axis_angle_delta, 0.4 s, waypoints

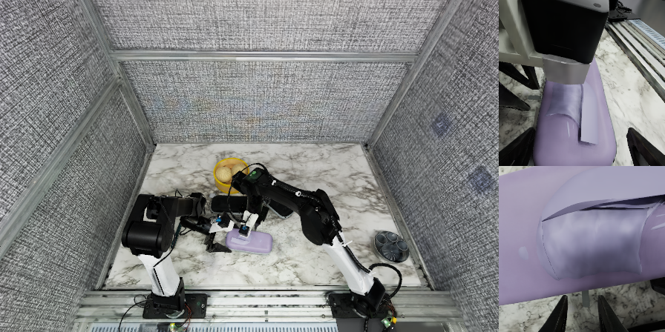R 276 51 25, -27 7 -96, 37 93 -3, 30. L 214 129 44, -22 -86 -46, -97 23 2, 91. Camera -121 68 877, 64 -1 -77, 0 -100 0

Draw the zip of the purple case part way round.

right position: -0.4 0.4 0.0; rotation: 0.72 -0.52 0.47 2.2; gripper: 3.0
left position: 0.2 -0.6 -0.6; rotation: -0.27 -0.31 0.91 1.3; gripper: 9.2
